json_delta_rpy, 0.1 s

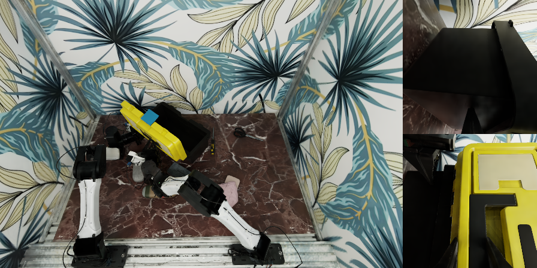R 440 138 159, 99 9 7, -8 11 99, 33. L 578 190 75, 46 -89 -1, 2 1 100, 0. Camera -86 -82 925, 60 -1 -80, -1 -100 0

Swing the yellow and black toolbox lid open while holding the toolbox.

{"right": {"grip": 0.24}}
